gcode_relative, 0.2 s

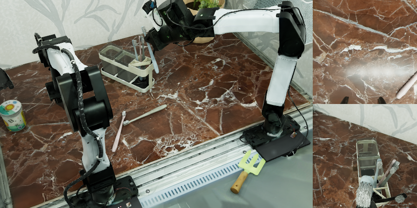R 361 -6 263, 78 34 -53, 42 -91 3, 7. L 275 310 160, 15 0 -99, -2 -100 -1, 29. Camera -590 402 968, 65 -30 -70, -42 -91 0

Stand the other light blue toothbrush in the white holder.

T1 G91 G1 X22.6 Y10.9 Z0.6 A2.1 B-5.6 C-0.3 S0.0
T2 G91 G1 X0.0 Y0.0 Z0.0 A0.0 B0.0 C0.0 S29.8
